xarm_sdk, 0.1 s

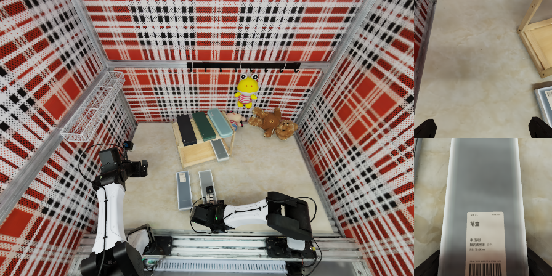R 175 38 24, 63 10 -77, 19 -98 2, 71. L 288 379 210, 69 0 -72, 1 -100 0, 86. Camera -106 52 882, 64 1 -77, 2 -100 0
right.set_servo_cartesian([175.3, 38.0, 24.1, 178.5, -39.9, 11.6])
right.set_gripper_position(701)
left.set_servo_cartesian([288.5, 379.5, 209.5, 179.6, -43.7, 0.8])
left.set_gripper_position(846)

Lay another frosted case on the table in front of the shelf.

right.set_servo_cartesian([177.7, 39.2, 22.3, 177.9, -41.8, 11.1])
right.set_gripper_position(291)
left.set_servo_cartesian([288.6, 379.5, 209.6, 179.6, -43.8, 0.7])
